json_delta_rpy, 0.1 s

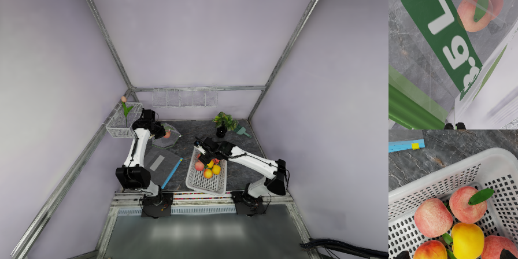R 222 -10 196, 35 30 -89, 77 -63 9, 77. L 378 271 267, 48 -25 -84, 86 34 39, 1. Camera -115 66 884, 64 -2 -77, -2 -100 0

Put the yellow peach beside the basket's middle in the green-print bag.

{"right": {"position": {"x": -5.8, "y": -9.8, "z": -4.2}, "rotation": {"roll": -2.6, "pitch": 0.9, "yaw": 1.2}}, "left": {"grip": 0.00}}
